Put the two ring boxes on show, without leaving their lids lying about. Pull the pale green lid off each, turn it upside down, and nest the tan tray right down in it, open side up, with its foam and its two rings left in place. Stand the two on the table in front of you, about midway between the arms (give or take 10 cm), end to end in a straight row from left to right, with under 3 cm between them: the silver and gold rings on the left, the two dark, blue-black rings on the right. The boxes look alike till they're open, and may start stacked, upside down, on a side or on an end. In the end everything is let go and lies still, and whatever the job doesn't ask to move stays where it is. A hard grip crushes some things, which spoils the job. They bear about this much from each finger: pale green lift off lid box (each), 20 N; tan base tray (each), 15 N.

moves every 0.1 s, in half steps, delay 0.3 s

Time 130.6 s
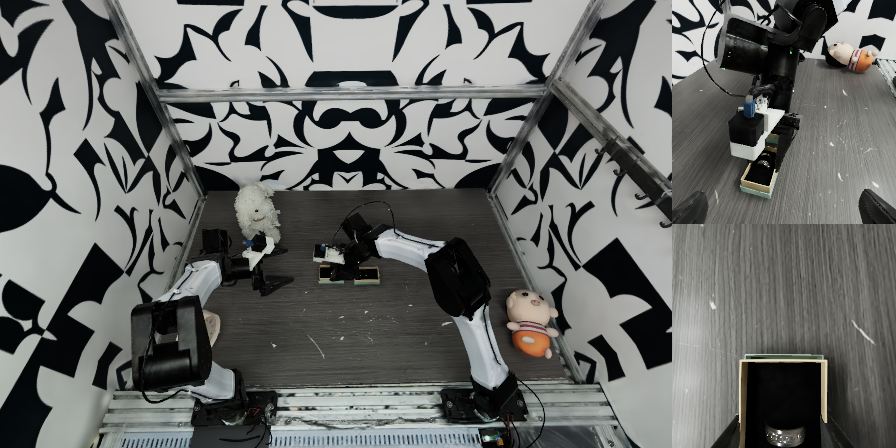C551 R491717372445583500499499600046 L464678355594524523524497403089

R504504495
R501504496
R501504496
R501504496
R501504496
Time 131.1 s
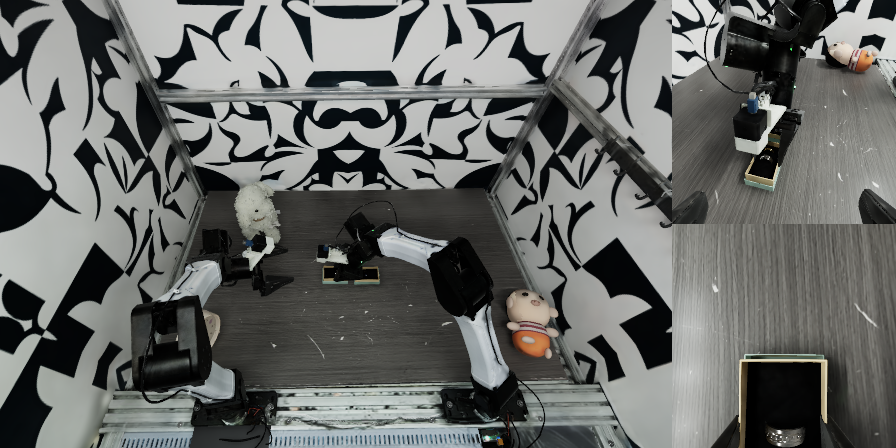C551 R494717372447585499499500600046 L464678355594524523524497403089

R501502496
R501504496
R501502496
R501502496
R501504496
hold
R501502498
hold
R501502498498500499534
R501502498500500500534
R498504506504500499519
R490500514507500504500
R479490523512500510500
R477488523512498510500
R480486521510498509500
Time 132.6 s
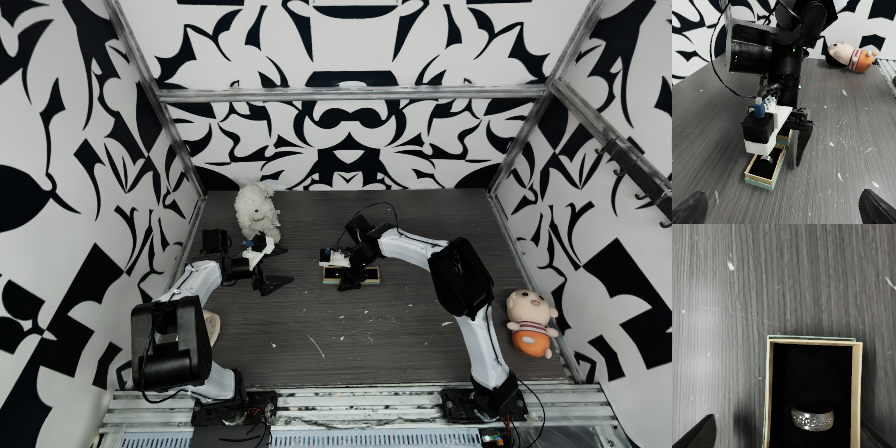C551 R497719368451587494500506600079 L464678355594524523524497403089

R483486516509500507500
R487476511507500506500
R487462511505498505500
R493438510505498505500
R495412509505498505500
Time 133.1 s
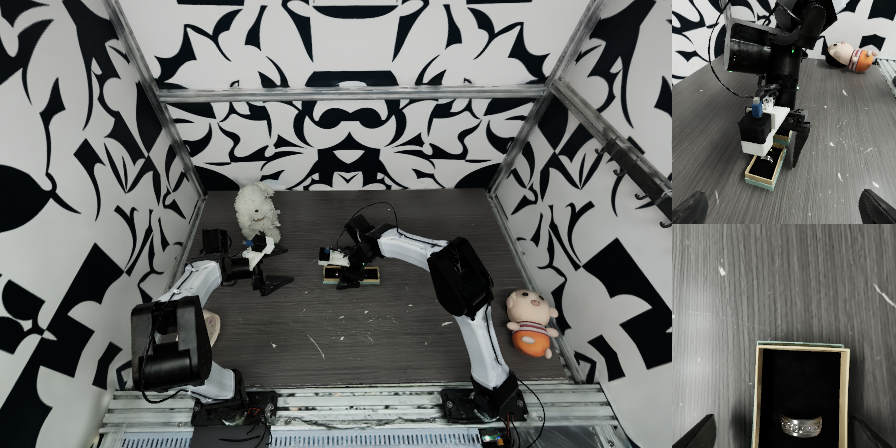C551 R496719370450586497500504600079 L464678355594524523524497403089

R520394503503498505500
R541376501
R562360501507498506500
R571352499508496508500
R556374493506494508500
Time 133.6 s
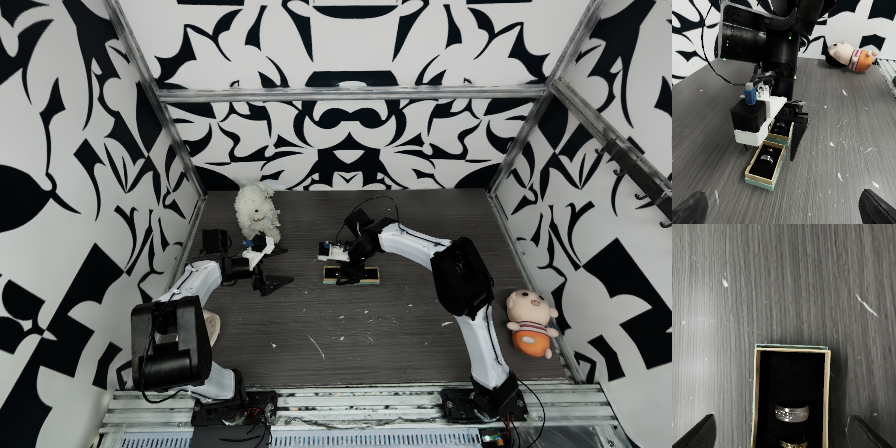C551 R497713371450587496500505600079 L464678355594524523524497403089

R539400486504492507500
R517434484502492507500
R505454481502492507500
R496456486504492507500
R494456490506494510500
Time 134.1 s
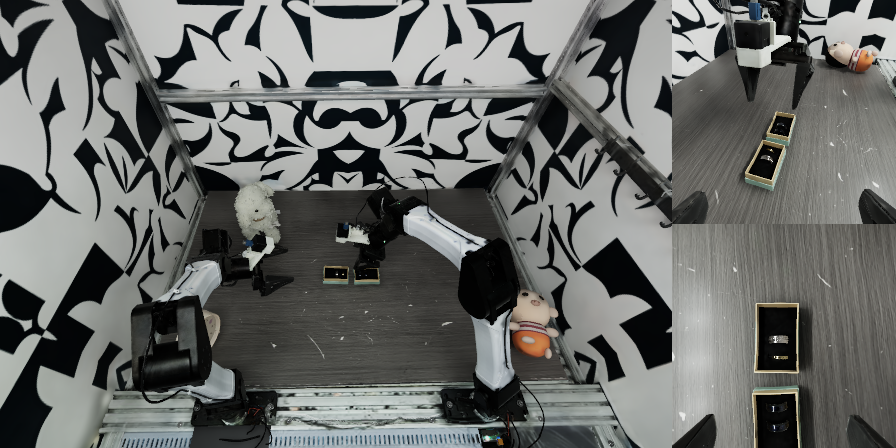C551 R509696374450587500503502600079 L464678355594524523524497403089

R492454492506494510500
R491454493506494510500
R493458496506496508500
R494468498506498508500
R496482499
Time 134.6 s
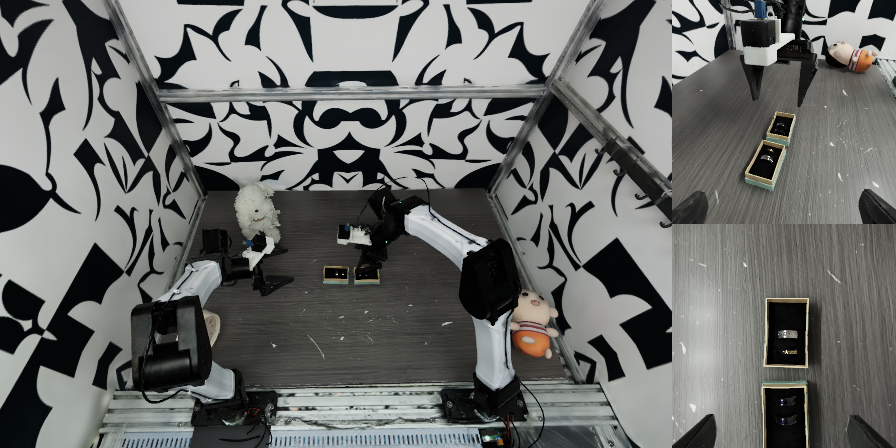C551 R510695372450587497501505600079 L464678355594524523524497403089

hold
R499508502
R499512502
R499512502
R501512502
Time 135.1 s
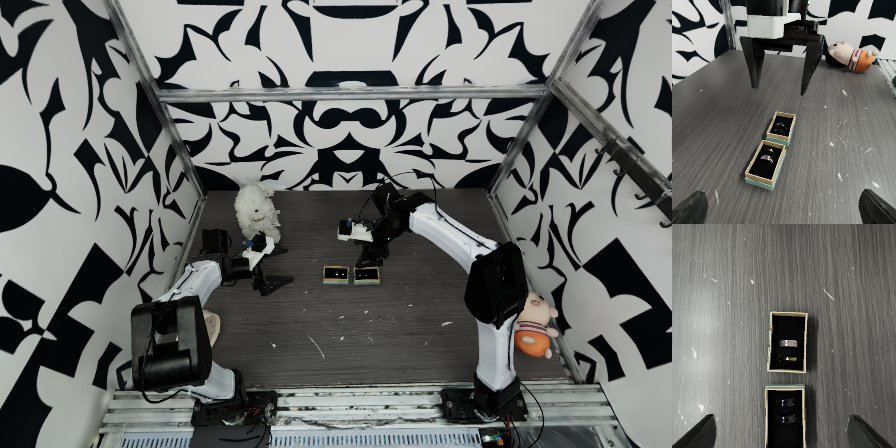C551 R509689371447585499499501600079 L464678355594524523524497403089

R502512501
R502512499
R502510499
R502508501
R502506501
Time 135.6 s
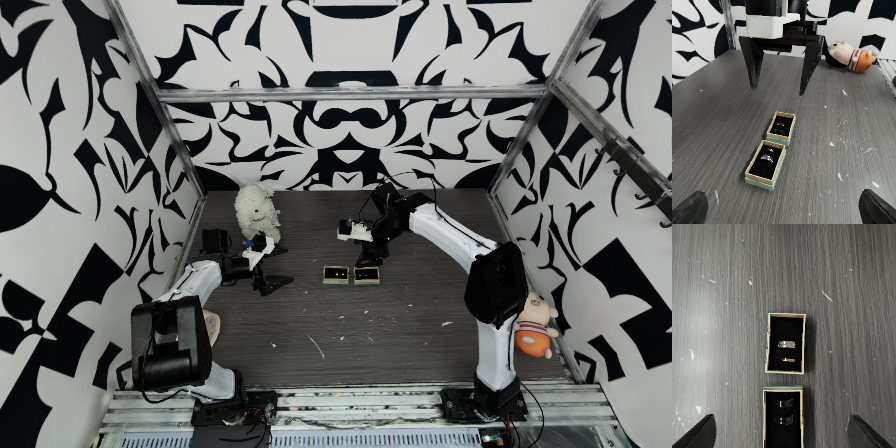C551 R509689371446584499499501600079 L464678355594524523524497403089

R500506500
R502506501
R500506500
R500506500
R500506500
R502504501
R502506501
R500506500
R500504500
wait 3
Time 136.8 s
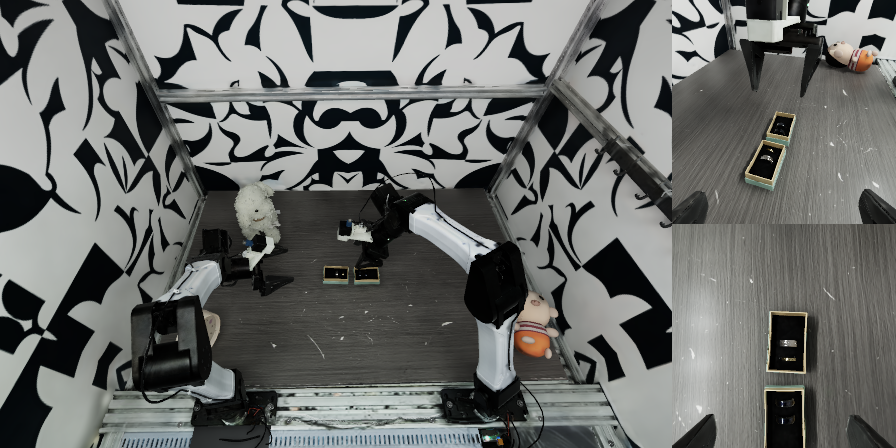C551 R509690371447585498499501600079 L464678355594524523524497403089

hold
hold
hold
hold
hold
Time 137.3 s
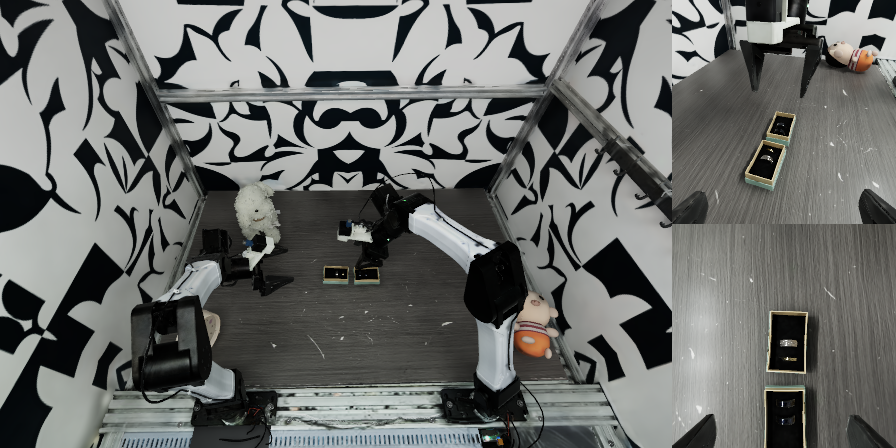C551 R509690371447585498499502600079 L464678355594524523524497403089

done
